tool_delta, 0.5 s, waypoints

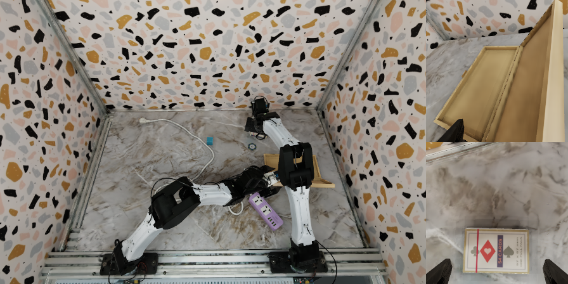R 223 910 701, 16 85 50, 96 -1 -29, 94. L 251 879 424, 83 38 41, 33 26 -91, 72. Camera 964, -1 82 57, 100 1 0

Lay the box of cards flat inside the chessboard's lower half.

R494497526500503501501 L500500500500500500501
